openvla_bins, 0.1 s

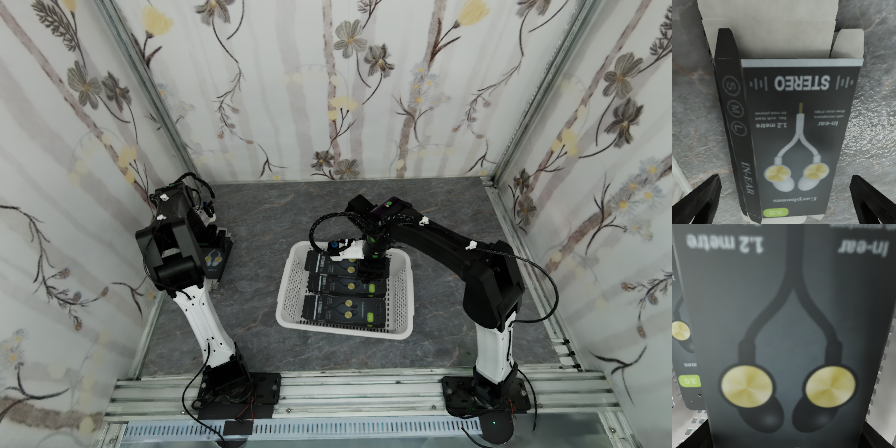R 84 122 867, -13 59 79, 11 -79 61, 71. L -404 82 989, 5 63 78, 100 -1 -6, 94. Camera 883, -2 -61 -79

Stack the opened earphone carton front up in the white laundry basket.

128 129 129 129 128 128 162 128 128 128 128 128 128 255
